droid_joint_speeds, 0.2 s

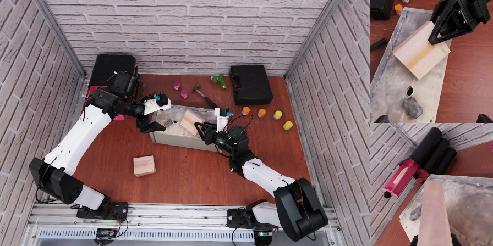R joints 26 76 29 38 -26 37, 323 -69 190, 61 78 -17, 52 -55 -66, 21. L joints -21 88 90 -61 39 51, 301 74 266, 14 -73 -67, -99 -14 -5, 77. Camera -94 -28 961, 48 2 -88, 6 -100 1

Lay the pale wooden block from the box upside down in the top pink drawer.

[-0.15, 0.01, 0.07, 0.04, -0.88, 1.45, 0.94, -0.18, 0.82, 1.24, -0.97, 0.03, 0.72, 0.02]
